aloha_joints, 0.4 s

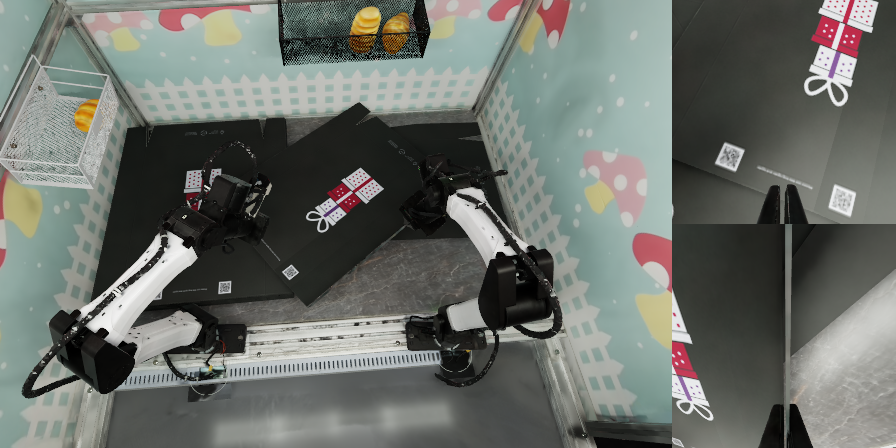R joints 10 81 60 -55 -11 61, 275 -221 111, 18 22 -96, -73 -62 -28, 2. L joints -32 62 55 -48 1 -1, 245 156 184, 49 -30 -82, -49 -87 2, 0. Camera -166 -7 965, 46 -2 -89, -2 -100 1
[-0.550, 1.077, 0.959, -0.830, 0.013, -0.010, 0.00, 0.182, 1.422, 1.043, -0.956, -0.186, 1.063, 0.02]

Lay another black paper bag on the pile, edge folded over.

[-0.714, 1.172, 0.976, -0.699, -0.063, -0.102, 0.00, 0.143, 1.419, 1.075, -1.075, -0.091, 1.200, 0.00]
